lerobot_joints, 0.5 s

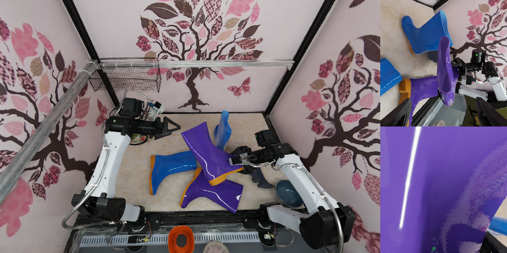R joints 8 67 59 -62 -39 -91, 220 -166 193, 18 65 -74, 92 15 36, 81. L joints -9 84 98 -68 56 -17, 288 126 366, 23 -86 -45, -32 -50 81, 85. Camera -123 60 882, 64 -1 -77, -2 -100 0
{"right_j1.pos": 8.0, "right_j2.pos": 66.7, "right_j3.pos": 58.9, "right_j4.pos": -61.8, "right_j5.pos": -38.6, "right_j6.pos": -91.0, "right_grip.pos": 85, "left_j1.pos": -8.8, "left_j2.pos": 83.6, "left_j3.pos": 97.9, "left_j4.pos": -67.8, "left_j5.pos": 55.6, "left_j6.pos": -17.0, "left_grip.pos": 89}

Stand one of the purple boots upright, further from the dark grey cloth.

{"right_j1.pos": 8.0, "right_j2.pos": 66.7, "right_j3.pos": 58.9, "right_j4.pos": -61.8, "right_j5.pos": -38.6, "right_j6.pos": -91.0, "right_grip.pos": 42, "left_j1.pos": -19.8, "left_j2.pos": 83.9, "left_j3.pos": 89.6, "left_j4.pos": -49.5, "left_j5.pos": 47.1, "left_j6.pos": -30.3, "left_grip.pos": 89}
